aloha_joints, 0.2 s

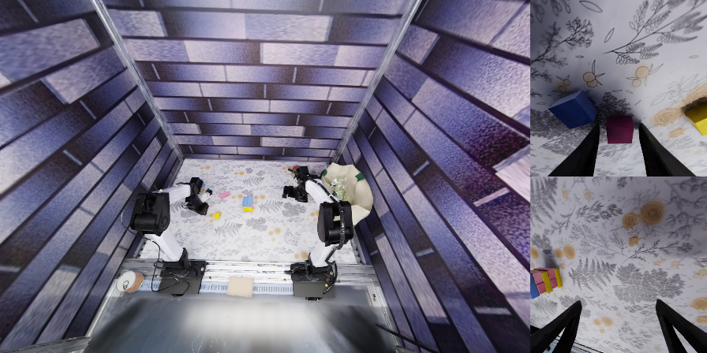R joints 8 100 73 -51 -14 12, 358 -222 100, 20 26 -95, -5 -96 -27, 93. L joints 0 103 60 -47 0 24, 297 305 15, -1 0 -100, -42 -91 0, 52. Camera -126 -69 894, 63 0 -78, 2 -100 2
[-0.008, 1.804, 1.041, -0.822, 0.007, 0.427, 0.55, 0.136, 1.741, 1.276, -0.883, -0.238, 0.218, 0.99]

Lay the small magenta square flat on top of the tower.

[-0.008, 1.805, 1.041, -0.822, 0.007, 0.427, 0.21, 0.136, 1.741, 1.276, -0.883, -0.238, 0.218, 1.00]
